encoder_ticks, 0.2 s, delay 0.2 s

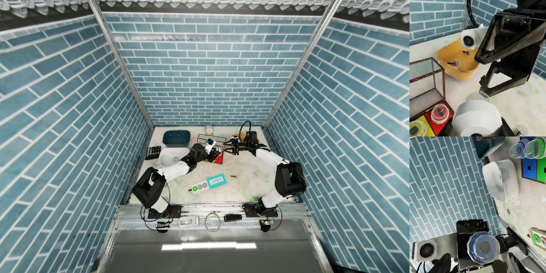R joints 9 95 63 -10 -69 64, 352 -91 213, 12 97 -23, -28 -19 -94, 54. L joints -38 91 50 24 22 -9, 327 -35 202, 46 -84 -27, -81 -53 26, 40. Camera -107 61 891, 63 -1 -77, -1 -100 1
2146,3128,2764,1934,1259,2778,54,1612,3087,2618,2323,2300,1942,40

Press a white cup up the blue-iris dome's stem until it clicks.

2133,3283,2960,1499,1162,2674,54,1612,3087,2618,2323,2300,1942,30
